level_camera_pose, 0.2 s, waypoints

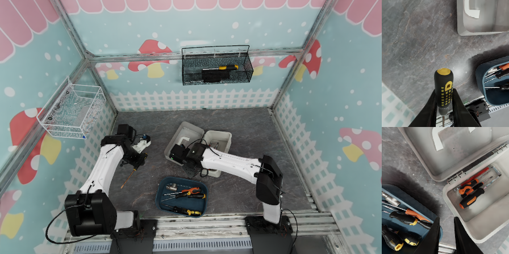R 15 763 345, 5 95 31, 80 -22 55, 25. L -258 745 371, 11 98 18, 87 0 -50, 26. Camera 890, -1 79 62, 100 1 0
R504691336505595531580478555025 L436686343511598518587500450026

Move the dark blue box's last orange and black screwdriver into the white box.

R493687327490597520551488585025 L436686343511598518587500450000
